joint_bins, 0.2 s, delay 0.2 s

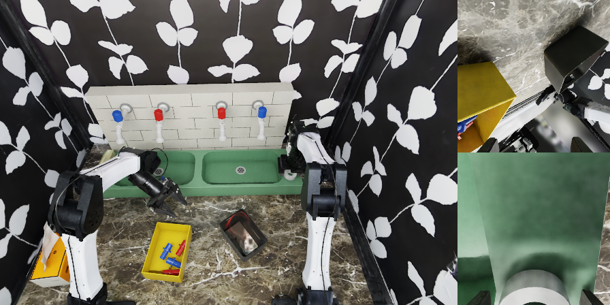R joints -2 130 113 -66 0 -1, 467 -329 79, 11 -1 -99, -5 -100 0, 72. L joints -15 117 87 -75 50 -22, 294 94 122, -36 -70 -62, 38 -71 59, 56. Camera -143 -71 889, 67 -1 -74, -1 -100 0

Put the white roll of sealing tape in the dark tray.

128 128 128 128 128 128 193 128 128 128 128 128 128 152
